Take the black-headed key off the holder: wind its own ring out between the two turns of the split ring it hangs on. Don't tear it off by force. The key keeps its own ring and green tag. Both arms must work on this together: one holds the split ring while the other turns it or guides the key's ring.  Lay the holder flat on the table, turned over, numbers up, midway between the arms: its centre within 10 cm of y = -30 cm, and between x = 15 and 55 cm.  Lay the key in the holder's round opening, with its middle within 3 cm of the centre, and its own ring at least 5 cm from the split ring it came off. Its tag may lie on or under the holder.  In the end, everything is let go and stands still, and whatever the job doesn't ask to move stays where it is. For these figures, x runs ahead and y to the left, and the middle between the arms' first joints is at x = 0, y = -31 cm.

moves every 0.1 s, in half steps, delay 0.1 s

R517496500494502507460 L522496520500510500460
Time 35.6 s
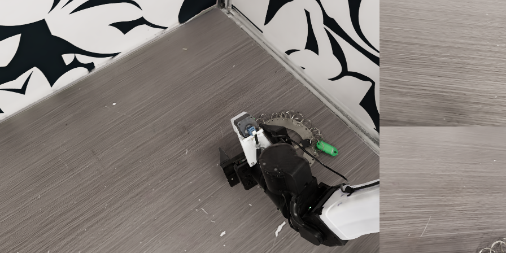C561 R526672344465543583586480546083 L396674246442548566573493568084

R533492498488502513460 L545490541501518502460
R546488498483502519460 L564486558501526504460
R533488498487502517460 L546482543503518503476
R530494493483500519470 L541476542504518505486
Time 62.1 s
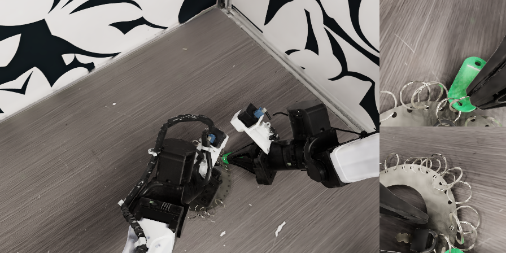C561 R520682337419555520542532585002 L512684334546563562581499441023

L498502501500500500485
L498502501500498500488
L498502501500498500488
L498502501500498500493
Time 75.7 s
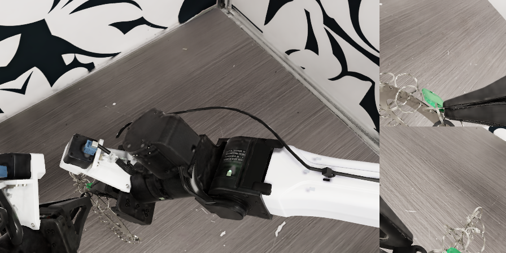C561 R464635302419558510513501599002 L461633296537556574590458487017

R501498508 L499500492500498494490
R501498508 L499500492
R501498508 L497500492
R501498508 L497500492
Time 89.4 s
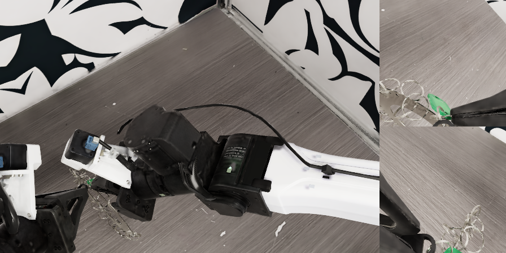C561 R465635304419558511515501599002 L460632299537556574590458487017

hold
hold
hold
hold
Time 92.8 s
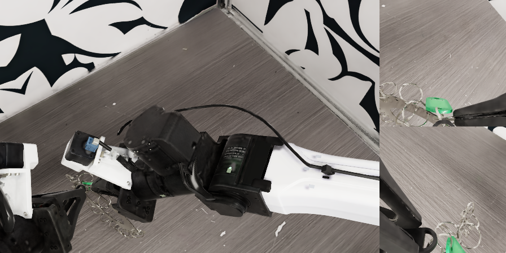C561 R465635303419558510514502599002 L459632298537557573589457488017

R498496505 L501486485
R498496505 L500486487
R500496506 L499488492
R502498510 L499490496
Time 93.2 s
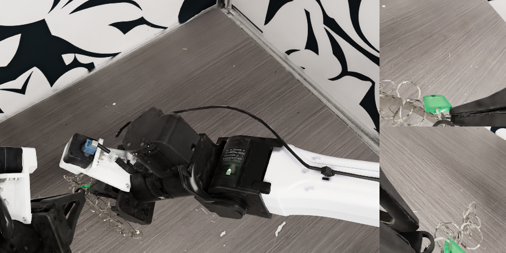C561 R464635302419558509512502599002 L459631297537557574590458488017

R503500509 L501492497
R503500509 L501494497
R503502509 L502496499
R503502509 L502496499
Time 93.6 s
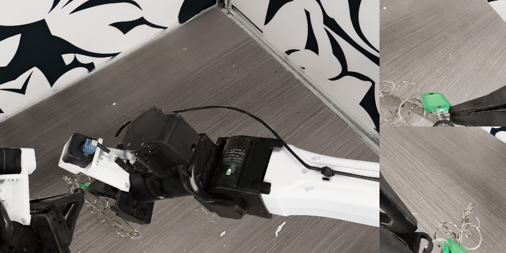C561 R464634302418557509512501599002 L459630297536556574590458488017

R505502509
R505504509
R505504507
R505504507
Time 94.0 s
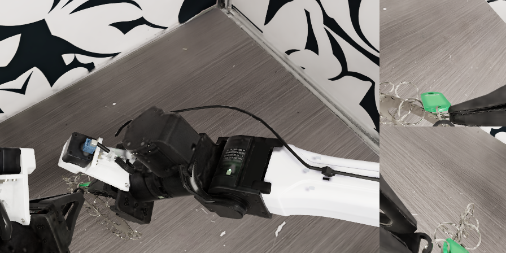C561 R464634302418557509512501599002 L459630297536556574590458488017

R505504507
R505504507
R505504507
R505506507
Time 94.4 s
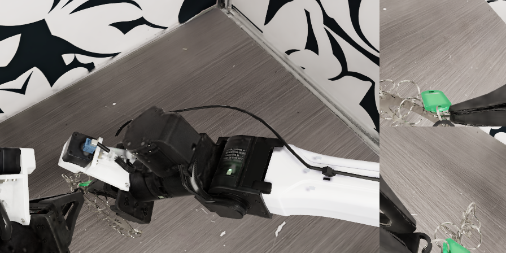C561 R464634302418557510513501599002 L459630297536556574590458488017

R504506505
R504506505
R502506506
R502506506
R502506506
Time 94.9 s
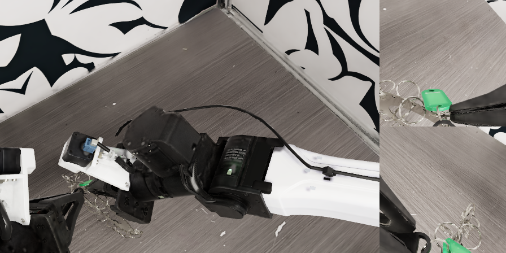C561 R464634302418557510513501599002 L459630297536556574590458488017

R501506504
R503506503
R501506504
R501506504 L504498499
R501506504 L508498497
R503506503 L511498496
R501504504 L515496494
R501504502 L512498493
L510500492
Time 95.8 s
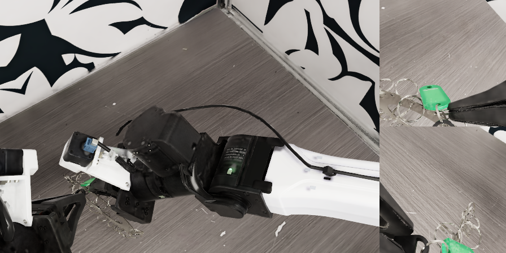C561 R464634302419558510513501599002 L460631296537556574590458487017

L509502490
L509504490
L509506490
L509508490
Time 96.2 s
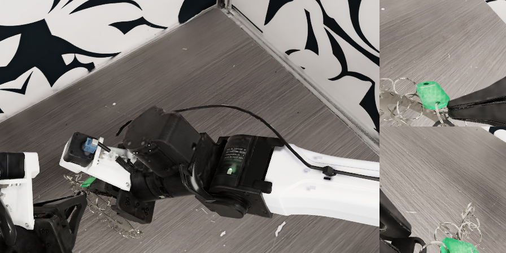C561 R464634302419558510513501599002 L460631296536555575590459487017

L509510490
L509514488
R497498503 L509512490493500498490
R497498503 L507510491493500498490
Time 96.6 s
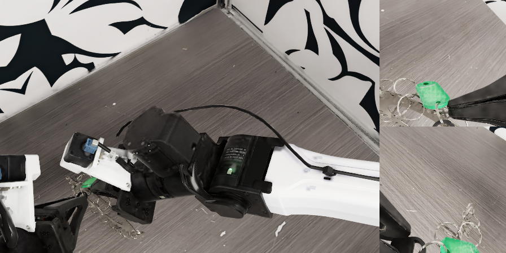C561 R465635302419558510513501599002 L460632296536554576590459486017

R497498503 L507510491493500498490
R497496503 L507510491493500498490
R497498503 L507510491493500498490
R497496503 L507510491493500498490
R497496503 L507510491493500498490
R497496503 L507508491493500498490
R495496504 L505508492493500498490
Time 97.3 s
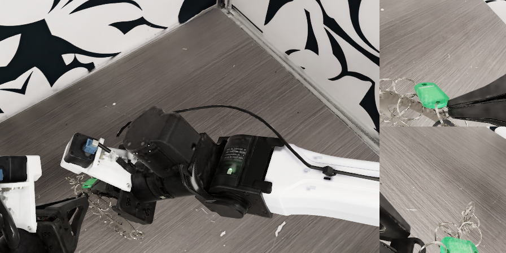C561 R465635302420559510513502599002 L460632295536555575590459486017

R495494504 L504506492
R495494504 L502504493
R493494505 L502504495
R494492507 L502504495
R493492505 L502504495
R493492505 L502504495
R493492505 L502504495
R493492505 L502504495
R494492507 L502504495
R494492507 L502504495
R494492507 L502504495
R493492505 L502506493
R493492505 L502508493
R494492507 L502512493
R493492505 L503514490
R494492507 L503516490
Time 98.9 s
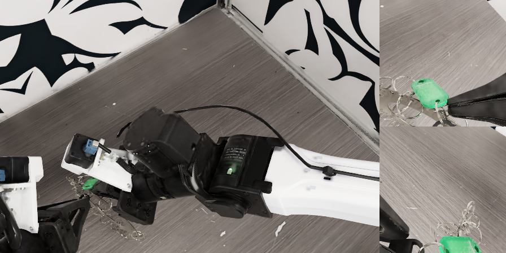C561 R465635302420560509513502599002 L461633295536556575590459487017

R494492507504502505500 L501516491
R492490507504502505500 L502514493
R492490507504502505500 L502514493
R492490507504502505500 L500514494
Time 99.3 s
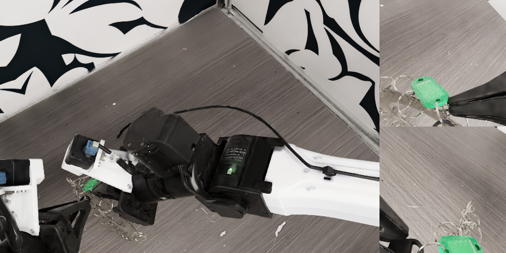C561 R465636302420560509513502599002 L461633295536555575590459487017

R492488507505502507500 L500512494
R493488509505502507500 L500512494
R492488507505502507500 L500512494
R491488510505502507500 L500512494
R493488509505502507500 L500512494
R492488507505502507500 L500512494
R490488508505502507500 L500512494
R491488510505502507500 L500512494
R491488510505502507500 L500512494
R490488508505502507500 L500512494
R491488510505502507500 L500512494
R493488509505502507500 L500512494
R490488508505502507500 L500512494
R491488510505502507500 L500512494
R491488510505502507500 L500512494
R491488510505502507500 L500512494
R491488510505502507500 L500512494
R491488510505502507500 L500512494
R491488510505502507500 L500514494
R491488510505502507500 L500512494
R491488510505502507500 L500512494
R491488510505502507500 L500512494
R491488510505502507500 L501512496
R491488510505502507500 L502516493
R490488508505502507500 L502520493
R491488510505502507500 L504522492
R491488510505502507500 L504526492
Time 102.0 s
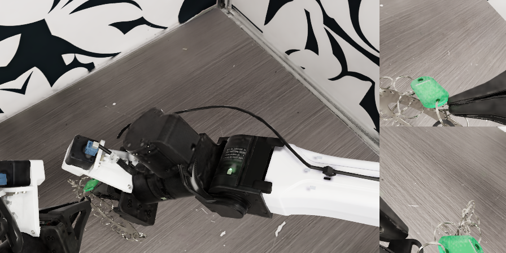C561 R465636302421560509513502599002 L461634295536555575590459486017

R491488510505502507500 L504524492
R491486510505502507500 L502522493
R489484510505502509500 L502520493493500498490
R489484510505502509500 L502520493493500498490
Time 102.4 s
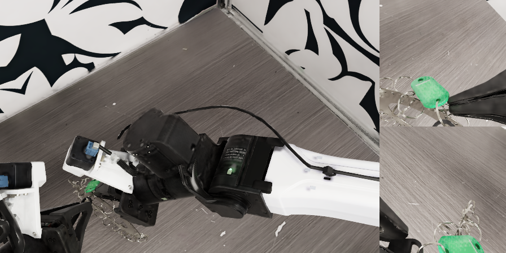C561 R466636301421561508513503599002 L461634294536555576590459486017

R489484510505502509500 L502520493493500498490
R488484509505502509500 L502520493493500498490
R489484510505502509500 L502520493494500500490
R489484510505502509500 L502520493494500500490
R489484510505502509500 L502520493494500500490
R489484510505502509500 L500520494493500498490
R489484510505502509500 L500520494493500498490
R488484509505502509500 L502520493493500498490
R489484510505502509500 L502520493493500498490
R489484510505502509500 L496518495493500498490
R489484510505502509500 L492516495493500498490
R488484509505502509500 L488514496493500498490
R489484510505502509500 L486512497493500498490
R489484510505502509500 L482510498493500498490
R489484510505502509500 L478508499493500498490
R489484510505504509500 L478508499
R490484512505504509500 L481508501
R490484512505504509500 L481508501
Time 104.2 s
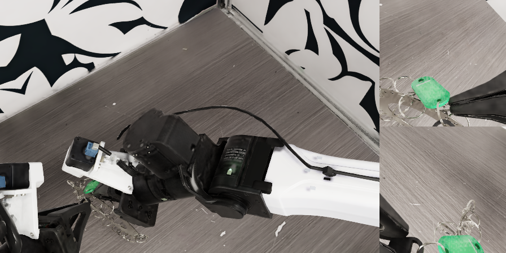C561 R465636301421561508512503599002 L461634294537555575590458486017

R490486512505504509500 L482508502
R490486514507504508500 L482508502
R490486514507504508500 L482508502
R490486514505504507500 L484510502
R492486514505504507500 L484510502
R492486514505504507500 L484510502
R492486514505504507500 L484510502
R492486514505504507500 L484510502
R490486514505504507500 L484510502
R490486514505504507500 L484510502
R492486514507504506500 L482506504
R492486514507504506500 L483502506
R490486514505504507500 L484500508
R490486514505504507500 L484498510
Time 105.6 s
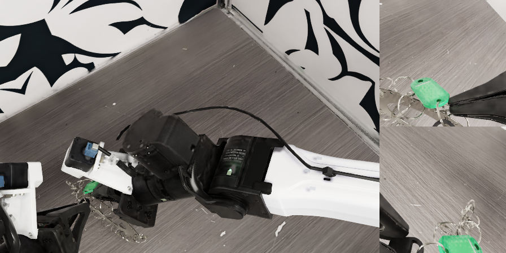C561 R465636301420560507511503599002 L461633294537555575590458487017

R493488515505506507500 L485496512
R493490515507506506500 L486496514
R495492515506506504500 L486498514
R497494516505506502500 L488502513
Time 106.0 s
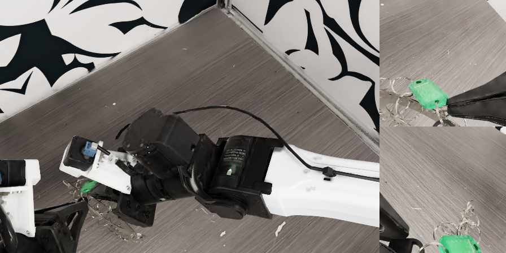C561 R464635301419559507511503599002 L460632294536556575590458488017

R497496516505506502500 L488504513
R497496516505506502500 L488504515
R497496516505506502500 L488504515
R497496516505506502500 L488504515
R497496516505506502500 L488504513
R497496516505506502500 L488504515
R497496516505506502500 L488504515
R497496516505506502500 L488504515
R497496516505506502500 L488504515
R497496516505506502500 L488504515
R497496516505506502500 L488504515
R497496516505506502500 L488504515
R497496516505506502500 L488504515
R497496516505506502500 L488504515
R497496516505506502500 L488504515
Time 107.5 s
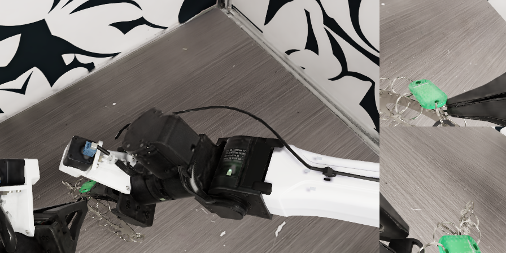C561 R464635301419559507511503599002 L460632294536556574590458488017

R497496516505506502500 L488504513
R497496516505506502500 L488504515
R495494517506506504500 L488506513
R494490517507506506500 L485508512497498503490
R492486518507506508500 L483510513
R490484519507506508500 L481512511495496504490
R488482519508506510500 L479514512495496504490
R486478520509506512500 L478516510493494505490
R488478519509506512500 L478516510493496505490
R488480519509506512500 L478516510493496505490
R488480519506506511500 L480516509495496504490
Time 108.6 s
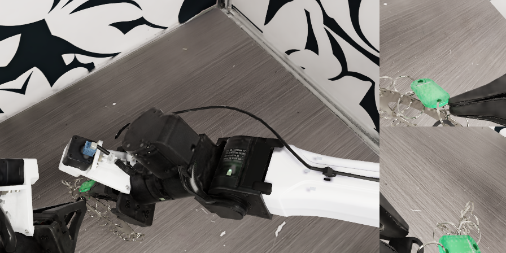C561 R464634301419558508511502599002 L460632294535557575590459489017

R490482519506506511500 L480518509495496504490
R489482517508506510500 L480518509494496502490
R489482517508506510500 L482518509494496502490
R493486515505504509500 L484518508494498502490
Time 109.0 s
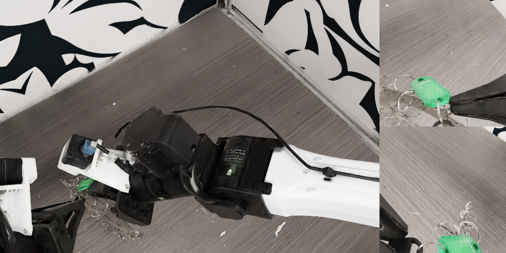C561 R463633301418556509512501599002 L459631294534556575591459489017

R494490513505504507500 L488522507492498503490
R495492510504502505500 L491522503492498501490
R496492506 L495520498494498500490
R495490504 L494518496494498500490
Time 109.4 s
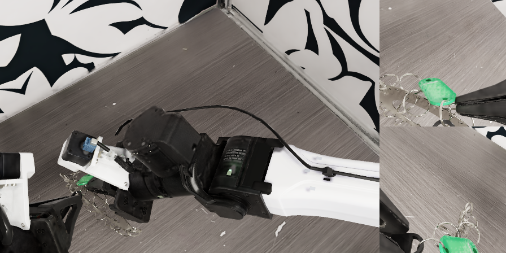C561 R463633303418556511514500599002 L458632296534557575591460489017

R494492502 L496516495494498500490
R496492501 L496516495494498500490
R496492501 L498516494494498500490
R496492501 L498514494494498500490
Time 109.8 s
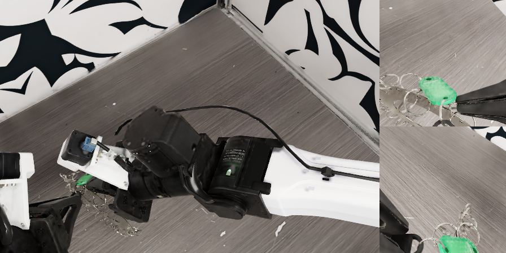C561 R463633303418555511514500599002 L458632296534557575591460489017

R496492501 L500514494
R496492501 L500514494
R498492501 L500512494
R498492501 L498512494
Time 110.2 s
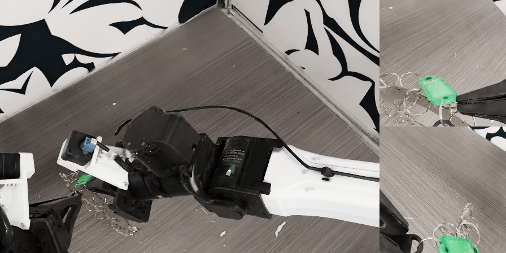C561 R463633303417555511513500599001 L457632296533557575591460489017

R498492501 L500512494
R498492501 L500512494
R498492501 L500512494
R498492501 L500512494
R498492501 L500512494
R496490501 L498514494
R496490501 L496514495494496500490
R495488504501502504500 L493516494494496502490
R495486504 L492516495494494502490
R495486504502502506500 L490518495492494503490
R496484506502502506500 L487518494493492505490
R496486506502502506500 L489518493492494503490
R495486504502502506500 L490518495492494503490
R496486506 L492518495492494503490
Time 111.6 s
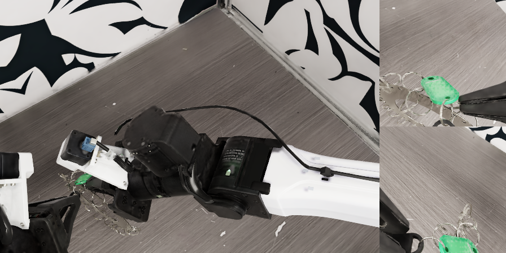C561 R463633303417555512513499599002 L457632296533557575592461490017

R496486506 L492518495492494503490
R498486505 L492518495492494503490
R497486503 L492518495492494503490
R497486503 L492518495492494503490
R498486505 L492518495492496503490
R498486505 L491518493492496503490
R497486503 L493518494492496503490
R498486505 L493518494492494501490
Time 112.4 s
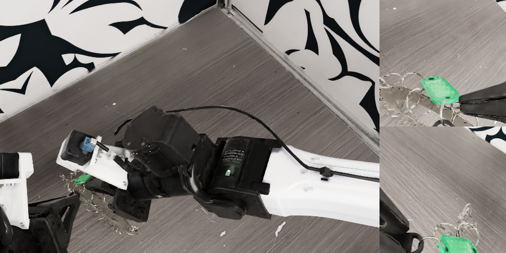C561 R463633303417555512513499599002 L457632296532558575592462490017

R498486505 L493518494492494501490
R497486503 L493518494492494501490
R499486503 L491518493492494501490
R501484502 L489518493492494503490
R503484503 L489518493492492503490
R505484502502502506500 L487518494492492503490
R506482500502502506500 L485520495491492503490
R508480499502502506500 L485520495491490505490
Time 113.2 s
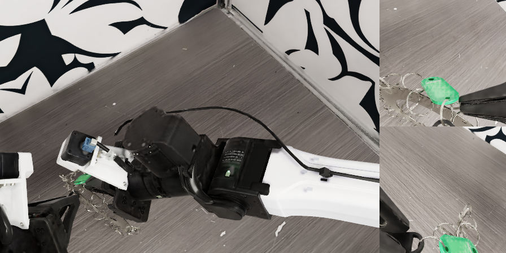C561 R463634303417554512513499599002 L457632296532558575592462490017

R510478498502502506500 L483518494491490505490
R511474500502502506500 L483516494493490505490
R511474500502502506500 L483516494493490505490
R513474500 L485516493493490505490
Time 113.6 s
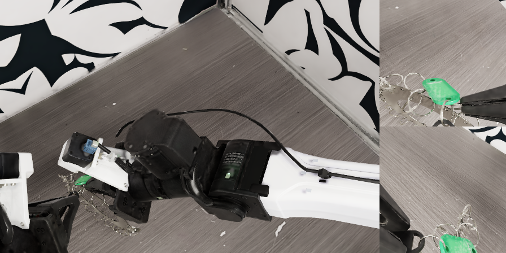C561 R463634303416554512513499599002 L456633296531558575592462491017

R513474500 L485516493493490505490
R513474500 L485516493493490505490
R511474500 L485516493493490505490
R511474500 L485516493493490505490
R511474500 L485516493493490505490
R511474500 L485516493493490505490
R510474498 L485516493493490505490
R511474500 L485516493493490505490
R511474500 L485514493493492505490
R511474500 L485514493493492505490
R511474500 L485514493493492505490
R510474498 L486518492491490503490
R511474496501500504500 L486518490491490503490
R511474494499498504500 L485522488489490504490
R510474492 L484522487489490504490
R509474490499496504500 L486524486486490503490
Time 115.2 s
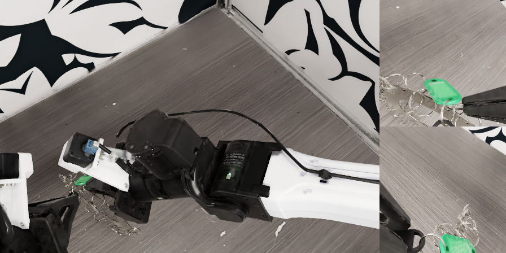C561 R463634303416553511513499599002 L456633296531559575592462491017

R509472488498496505500 L486526484486490503490
R508472486498496505500 L486526484486490503490
R508470486498494505500 L486526484484490504490
R506470487498494507500 L486526484486490503490
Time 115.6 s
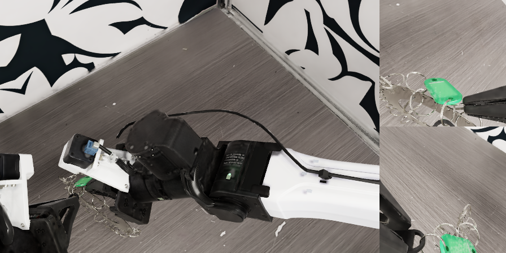C561 R463634302416554510512500599002 L456634295531560574592462492017

R507470489498496507500 L486524484487490505490
R507468491498496507500 L486524486487490505490
R505466492500496506500 L484524487489490504490
R505466492500498506500 L485522488489490504490
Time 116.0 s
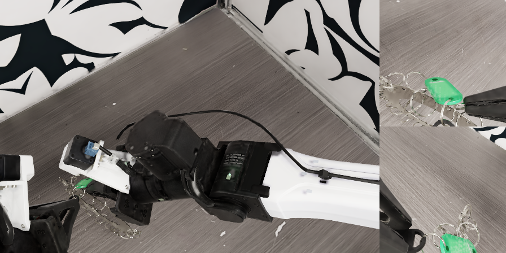C561 R463635302416554510512500599002 L456634295531560574592462493017

R505466492500498506500 L487522488489492504490
R505466492500498506500 L487522488489492504490
R505466492500498506500 L487522488489492504490
R505466492500498506500 L487522488489492504490
R505466492500498506500 L487522488489492504490
R505466492500498506500 L487522488489492504490
R506466493500498506500 L487522488489492504490
R506466493500498506500 L487522488489492504490
R505466492500498506500 L487522488489492504490
R504466494501498508500 L491520488490494502490
R501466497501498508500 L495518487489496500490
R499468498502498510500 L500516487490498497490
R496468499503500509500 L503516486490500497490
R494468502504500511500 L508514486492502495490
R491466503504500511500 L512512485491504493490
R489468506505500513500 L514510486493506492490
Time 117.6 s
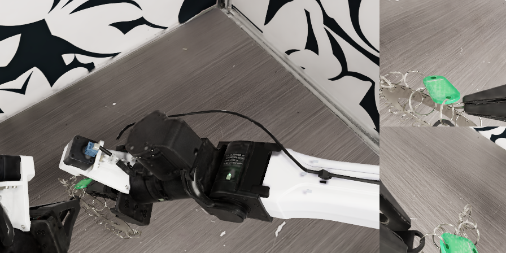C561 R463635302416554510512500599002 L457634295532560573592461492017

R488468507505502513500 L518510485492506490490
R488468507505502513500 L516512486493506492490
R490470508504502511500 L516512486493504492490
R490470508504502511500 L516512486491504493490
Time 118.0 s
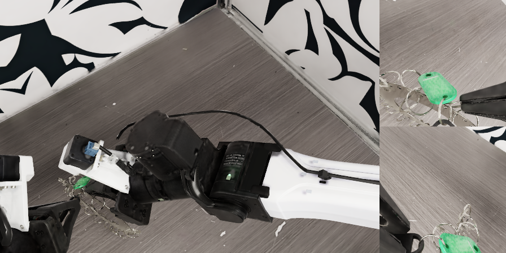C561 R463634302416553510512500599001 L457634295533560573591460491017

R489470506504502511500 L516514486492504495490
R489470506504502511500 L516514486492504495490
R489472506504502511500 L516514486492504495490
R491474505503502509500 L514514486492504495490
R491474505503502509500 L514514486492504495490
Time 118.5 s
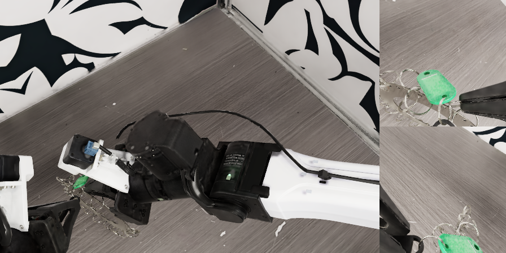C561 R462634302415552510512500599001 L457633295534559573591460491017

R491474505503502509500 L514514486492504495490
R491474505503502509500 L516514486492504495490
R491474505503502509500 L514514486492504495490
R491474505503502509500 L514514486492504495490
R491476505503502509500 L514514486492504495490
R491476505503502509500 L514514486492504495490
R491476505503502509500 L514514486492504495490
R493476505503502508500 L514514486492504495490
R491476505503502508500 L514514486492504495490
R491476505503502509500 L514514486492504495490
R493476505503500508500 L520512484491506493490
R493476505503500508500 L524510483492508490490
R492476503503500508500 L528508483493510488490
R492476503503500508500 L532508482493512486490
R492476503503500508500 L535506481493514486490
R492476503503500508500 L539506479492516484490
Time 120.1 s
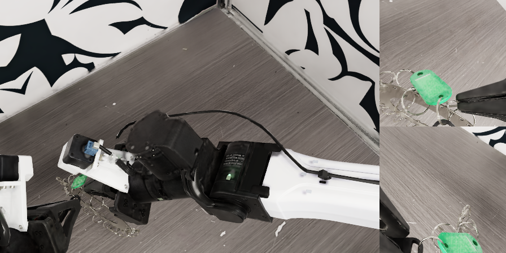C561 R462634302415552510511500599001 L457633295535558573590458489017

R492476501501498508500 L544504480494518483490
R492476501502498510500 L547502478493518481490
R492476503503498508500 L546504479494518483490
R492476503503500508500 L546504479492516484490
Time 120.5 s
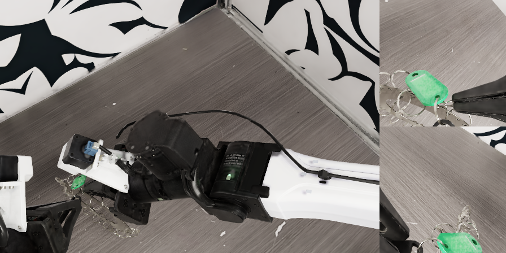C561 R462634302415552510511500599001 L458632294538557573589457488017

R492476503503500508500 L542506480493514486490
R492476503503500508500 L542506480493514486490
R492476503503500508500 L540506481493514486490
R492476503503500508500 L540506481493514486490
R492476503503500508500 L540506481493514486490
R492476503503500508500 L540506481493514488490
R492476503503500508500 L540506481493514488490
R492476503503500508500 L540506481493514488490
R492476503503500508500 L540506481493514488490
R492476503503500508500 L540508481493514488490
R492476503503500508500 L540506481493514488490
R500500500500500500500 L500500500500500500490
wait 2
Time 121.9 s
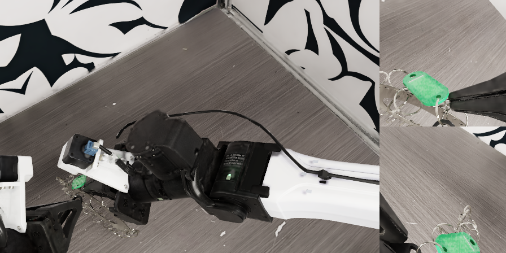C561 R462634302415552510511500599001 L458632295538557573589456488017

L506500500
L506500500
L506500500
L506500500
R499498498 L505504496497502499490
R497496497501498502500 L504508492494500500490
R497494497 L505512490491500499490
R495492498499498504500 L504516488489500500490
R496492495 L501522485487498500490
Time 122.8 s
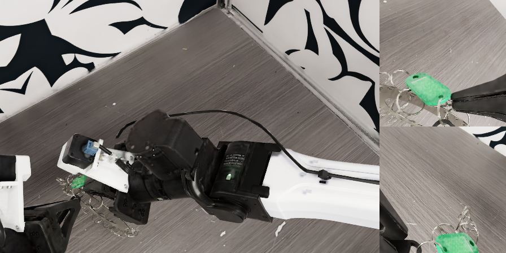C561 R462633302415551510511500599001 L457632295538557573589456488017

R495492493499496504500 L498526484485496501490
R495492493499496504500 L496530482484496504490
R495490491499494504500 L495532481482494504490
R493490494499496504500 L496530482484494504490
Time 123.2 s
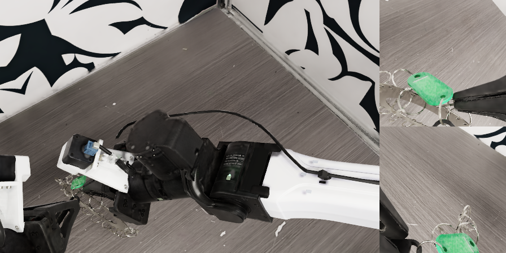C561 R462633302415551509510500599001 L457632294537559572590457490017

R493490494499496504500 L496530482485496501490
R494488496499496504500 L496528484485496501490
R494488496500496506500 L496528484485496501490
R494488496500496506500 L496528484487496500490
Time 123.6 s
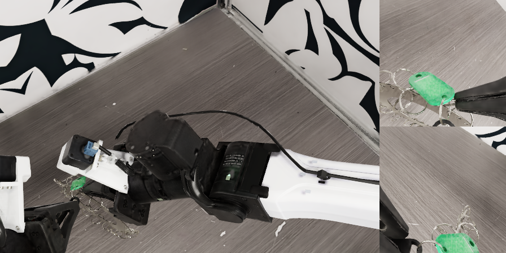C561 R462634302415551508510501599001 L457633294536559572590457490017

R494488496 L496526484487496500490
R494488496 L496526484487496500490
R496488495 L496528484487496500490
R496488495 L496528484487496500490
R496488495 L498526484487496500490
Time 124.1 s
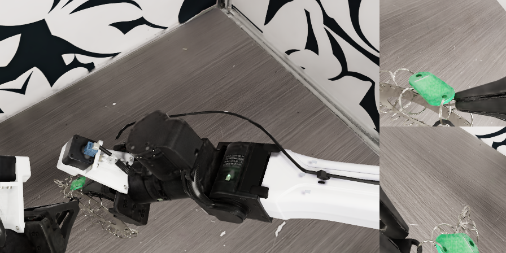C561 R462634302414551508510501599001 L457633294536559572590457490017

R496488495 L498528484487496500490
R496488495 L498528484487496500490
R496488495 L498528484487496500490
R495486493 L496526484487496500490
R495486491499494504500 L496528484487496500490
R494486489498494505500 L496528484487496500490
R493484488498492505500 L496528484487496500490
R493484488498492505500 L496528484488496502490
R493484486496490508500 L496528484488496502490
R492482484496490508500 L495528487488496502490
R491482482496490508500 L495526487488496502490
